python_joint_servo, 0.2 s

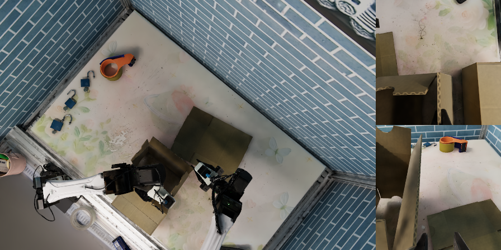R joints 9 115 94 -44 -63 -62, 419 -91 188, 5 91 -41, 100 -6 -2, 24. L joints -43 108 110 -66 25 42, 273 -46 236, 0 -57 -82, -100 0 0, 2. Camera 445 -27 1355, 6 5 -100, 62 -79 0
right.servo_j([0.158, 2.012, 1.644, -0.775, -1.103, -1.084])
right.gripper.move(0.024)
left.servo_j([-0.745, 1.878, 1.914, -1.159, 0.436, 0.725])
left.gripper.move(0.002)

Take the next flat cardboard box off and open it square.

right.servo_j([0.134, 1.972, 1.643, -0.913, -1.088, -1.181])
left.gripper.move(0.041)
